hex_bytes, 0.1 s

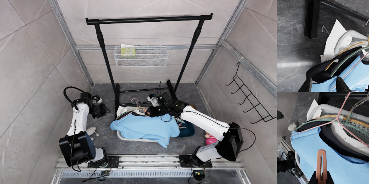R 55 674 381, -68 71 20, 72 58 40, 11. L -229 709 407, 47 83 30, 82 -53 21, 33. Camera 890, 0 76 65, 100 1 0

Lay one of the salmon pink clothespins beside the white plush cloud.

8107ED80384983B841FFF7EB8878227778477E09F9
